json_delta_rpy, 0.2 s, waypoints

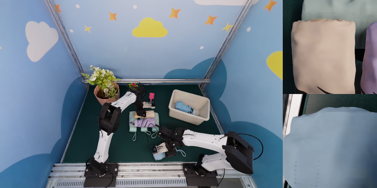R 100 -97 42, -9 19 -98, 97 26 -4, 51. L 381 32 81, -3 -40 -92, -100 -1 3, 69. Camera -131 66 898, 65 -1 -76, -1 -100 1

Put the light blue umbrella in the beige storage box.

{"right": {"position": {"x": 0.3, "y": -8.5, "z": 84.8}, "rotation": {"roll": -1.3, "pitch": 0.9, "yaw": -0.9}, "grip": 0.10}, "left": {"position": {"x": -25.3, "y": 22.6, "z": 59.2}, "rotation": {"roll": -0.1, "pitch": -1.3, "yaw": 0.3}, "grip": 0.97}}
